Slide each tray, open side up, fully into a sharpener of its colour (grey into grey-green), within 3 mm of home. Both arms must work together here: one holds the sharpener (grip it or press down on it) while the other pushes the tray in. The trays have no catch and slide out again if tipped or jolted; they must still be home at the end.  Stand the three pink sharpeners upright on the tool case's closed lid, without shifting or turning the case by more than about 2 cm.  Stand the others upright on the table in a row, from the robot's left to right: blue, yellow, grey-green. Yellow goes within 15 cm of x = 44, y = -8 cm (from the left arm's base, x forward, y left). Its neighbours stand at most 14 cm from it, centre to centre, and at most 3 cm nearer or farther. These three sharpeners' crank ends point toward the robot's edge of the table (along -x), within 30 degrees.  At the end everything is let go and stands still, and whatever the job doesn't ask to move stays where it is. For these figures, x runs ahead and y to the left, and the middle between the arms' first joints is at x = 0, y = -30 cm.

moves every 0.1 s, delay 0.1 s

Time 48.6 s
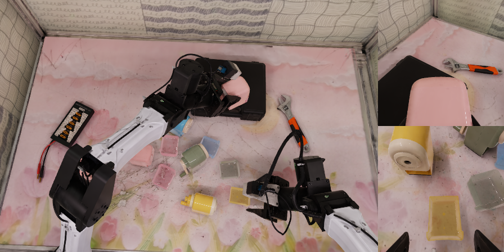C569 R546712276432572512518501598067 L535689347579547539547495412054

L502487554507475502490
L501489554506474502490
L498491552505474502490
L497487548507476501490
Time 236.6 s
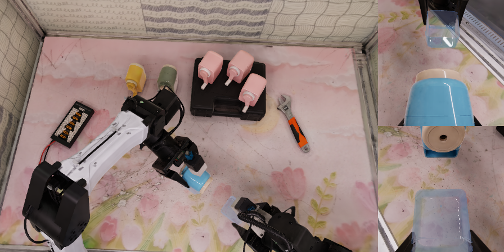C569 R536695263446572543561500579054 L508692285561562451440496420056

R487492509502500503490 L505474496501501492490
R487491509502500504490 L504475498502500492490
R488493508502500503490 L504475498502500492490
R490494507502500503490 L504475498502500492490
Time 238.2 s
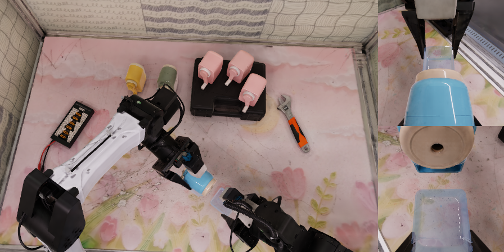C569 R529694268445571543562500579054 L509684283565557450439501421056

L500502501
L500502501
L500502501
L500502501
L500502501
L500502501
L500502501
L500502500
L500502501
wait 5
R495500503500500499490
R489500507501500498490
R486499509
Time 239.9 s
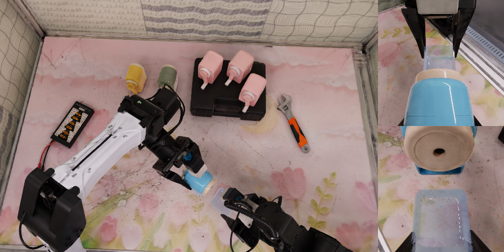C569 R529694268444571543561501579054 L509685284565557450439500421056

R485497511
R489490508
R492481506
R494482505
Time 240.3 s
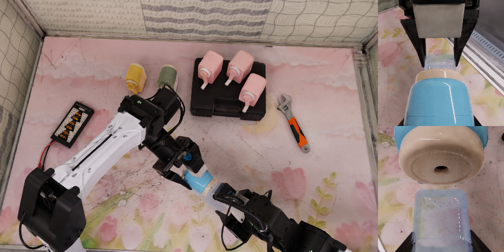C569 R525693271445572543561500579054 L509685284565557450439500421056

R498492502
R498495501 L499502499
R498495501 L499502499
R498495501 L499502499
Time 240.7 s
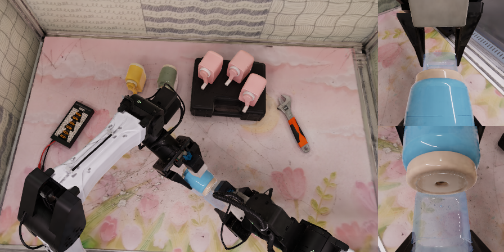C569 R525692271445572543562500579054 L510684284565557450439501421056

R498495501 L499502499
R498496501
R498498501
R496497503
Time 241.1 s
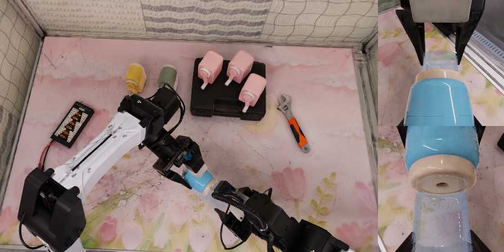C569 R525691271446572543562499579054 L510685284565557450439501421056

R493497505
R491497506
R490496507
R489496508501500503490 L501498498
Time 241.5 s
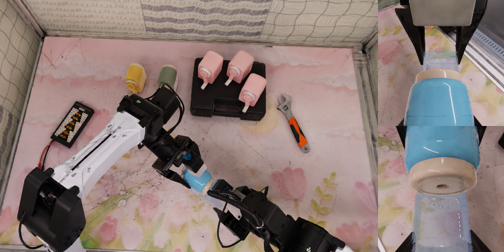C569 R524692271448574542562499579054 L509686285564559451439501421056

R488496509502500504490 L502496497
R488495508502500504490 L503495497
R487495509503500505490 L504494496498500498490
R486495510503500505490 L504493496498500497490
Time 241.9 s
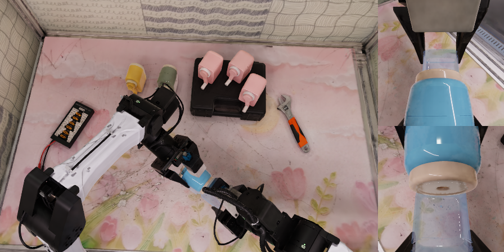C569 R524693272449576541562499579054 L508687285563561452439501421056

R486494510503500506490 L505493496498500497490
R487493510503500506490 L505492495497500496490
R488491509504500506490 L506490495497500495490
R489491509504500506490 L507490494497500495490
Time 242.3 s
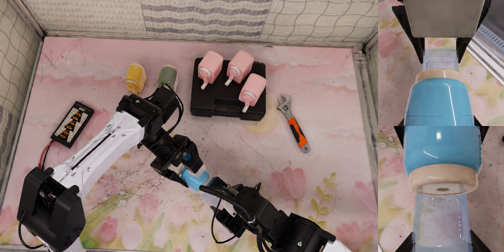C569 R523694272450576541562499579054 L507688286562562453439501421056

R489490509504500506490 L507489494497501495490
R489490509504500506490 L507490494497501495490
R489490509504500506490 L507489494497500495490
R489490509504500507490 L507489494497500495490
R489490509504500507490 L507489494497501495490
R496489504504500507490 L507489494497501495490
R503489499504500506490 L507489494497500495490
R508490495504500506490 L507489494497500495490
R512493493504500506490 L506491495497501496490
R509497495503500504490 L502495497
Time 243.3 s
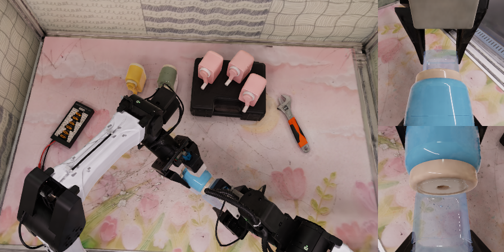C569 R525692271448574542562499579054 L509686284565558451439501421056

R508503495501500503490
R508507494 L496502502502500503490
R510510493 L496503503502500503490
R510511493 L496503504503500503490
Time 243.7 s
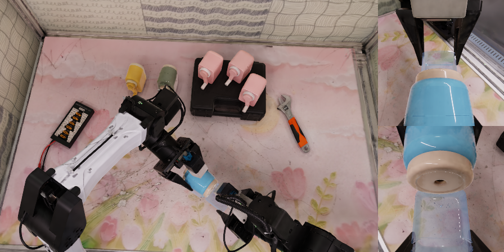C569 R527691269445571543561499579054 L510684283566555449439500421056

R510512493 L496503505503500502490
R510514493 L497503505503500502490
R507515495498500497490 L498501504
R503515498498500497490 L500500502
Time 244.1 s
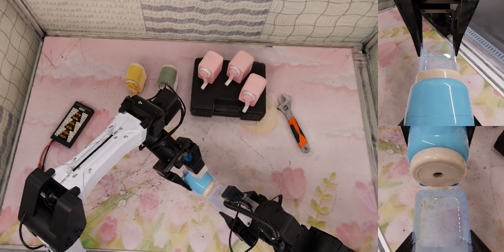C569 R528690269443569545562499579054 L509685283564558450438500421056

R502515498498500497490
R503514498498500497490
R504513497498500497490
R504512497498500498490
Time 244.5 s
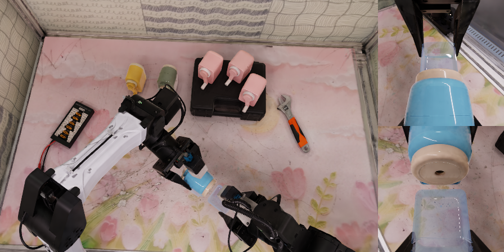C569 R528691269444570544561499579054 L509685283564558450438500422056

R504512497498500498490
R504512497498500498490
R504512497498500497490
R504509498
R502505499
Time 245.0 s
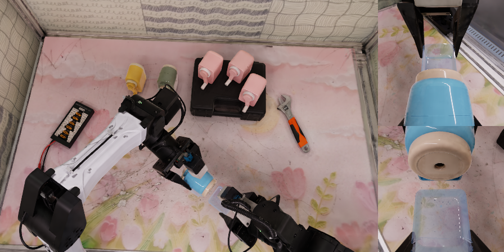C569 R528693268445571544561499579054 L509685283564558450438500422056

R502504499
R502503499
R501502499
R501502499
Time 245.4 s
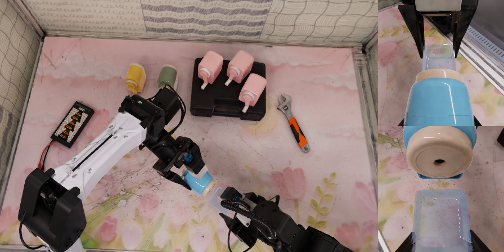C569 R528693268445571543561499579054 L509685283564558450438500422056

R501502499
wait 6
R495501503501500501490
R491502505502501502490
R488501508502501503490
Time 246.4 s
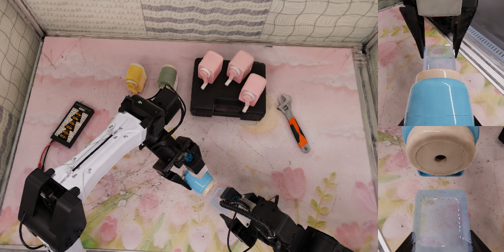C569 R529694268446572543561499579054 L509685283564558450438500422056

R486495510503501504490
R487488510503501504490
R489480509503501505490
R491479508503501505490
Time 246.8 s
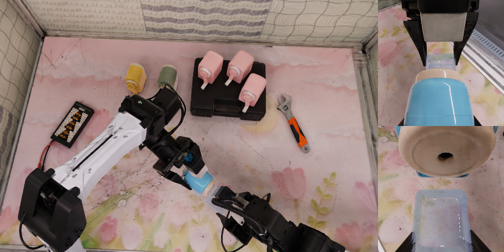C569 R527697269447574542561499579054 L509685284564558450438501422056

R491478508503501505490
R493483506502501504490
R495486505502501504490
R495487505502501503490
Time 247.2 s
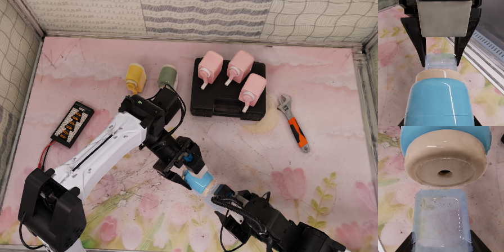C569 R526695270446573543561499579054 L510685283564558450438501422056

R495487505502501503490
R496488504502501503490
R498493503
R497496504
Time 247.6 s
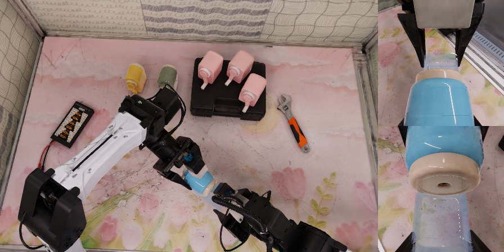C569 R525693270445571544561499579054 L510685283564558450438501421056

R494496505
R492496507
R491496508
R491497508
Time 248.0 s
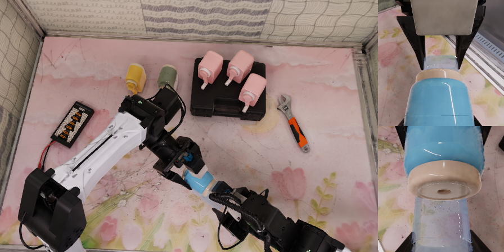C569 R523693271446572543562499579054 L510685283564558450438501421056

R490499507
R492499506
R492499506
R492500507
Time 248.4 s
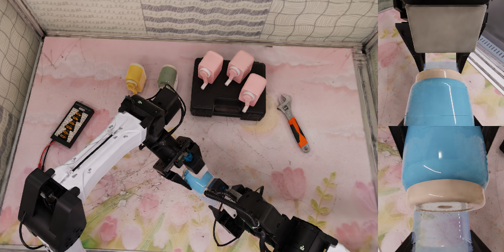C569 R521693273445571544562499579054 L510685283564558450438501421056

R493500506
R495499504
R497499502
R498499501
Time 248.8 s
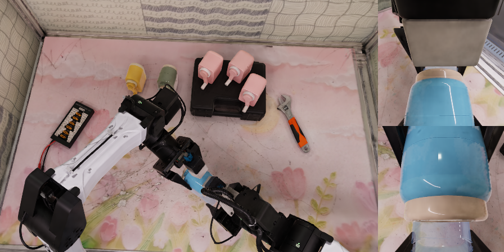C569 R520693274445571544562499579054 L510685283564558450438501421056

R498499501
R498499501
R498499501
hold
hold
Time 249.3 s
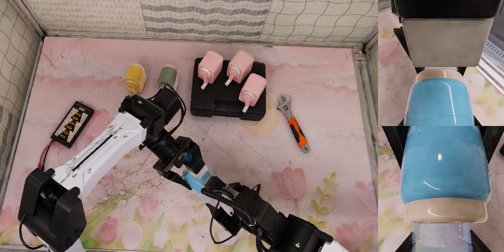C569 R520693274445571544562499579054 L510685283564558450438501421056

R499500501500500501514
R499500501500500501514
R499500501500500501513
R500501499
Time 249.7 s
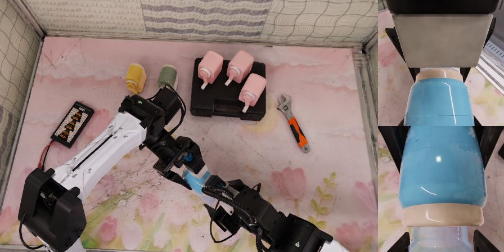C569 R519692275444569545562499578066 L510685283564558450438501421056

R501503498
R502503498
R504503497500499499500
R506503495501500500500
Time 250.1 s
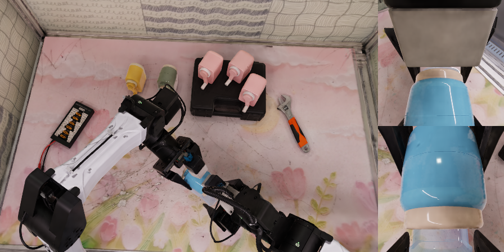C569 R519692275444569545562499578067 L510685283564558450438501421056

R512503491503500503500
R518503487504500505500
R517502489504500505500
R512500492504500504500
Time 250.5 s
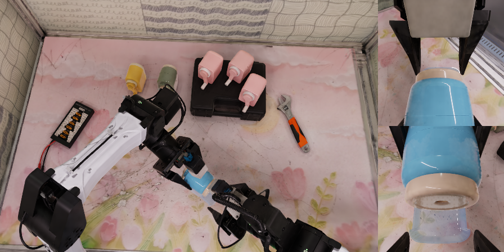C569 R524692272441565547562500578067 L510685283564558450438501421056

R505501497502500502462
R503504498501500500462
R502504499501500499478
R502505499
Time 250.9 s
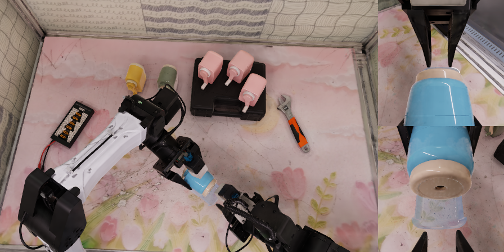C569 R524691271439563548562500578029 L510685283564558450438501421056

R502505499
R502505498
R498504501
R494502504
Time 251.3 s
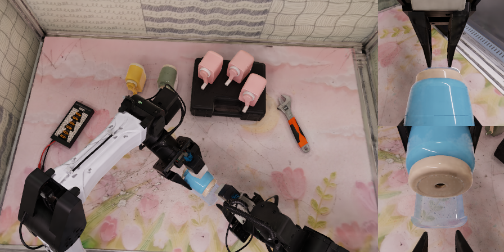C569 R524693271440564548562500579029 L510685283564558450438501421056

R490501507
R488499509
R487495510
R485489511502500503500
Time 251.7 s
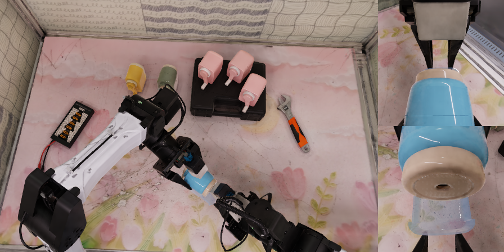C569 R523696272441566547562499579029 L510685283564558450438501421056

R487486510502500504500
R487485510503500504500
R488487510502500503500
R488489510502500503500
